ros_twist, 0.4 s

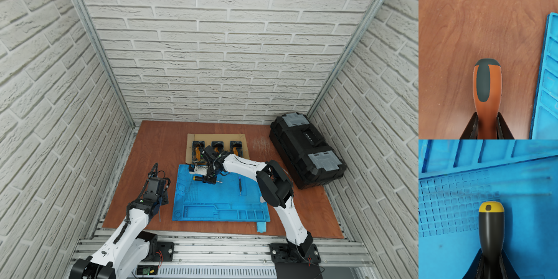R 328 82 19, 5 37 -93, 99 -13 0, 18. L 223 303 61, 55 16 -82, 25 -97 -2, 21. Camera -123 71 894, 64 -1 -77, 1 -100 2

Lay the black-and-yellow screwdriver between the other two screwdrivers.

right_twist: {linear: {x: -0.002, y: -0.006, z: 0.113}, angular: {x: 0.01, y: -0.01, z: -0.21}}
right_gripper: {position: 0.000}
left_twist: {linear: {x: 0.000, y: 0.000, z: 0.000}, angular: {x: 0.00, y: 0.00, z: 0.00}}
left_gripper: {position: 0.000}
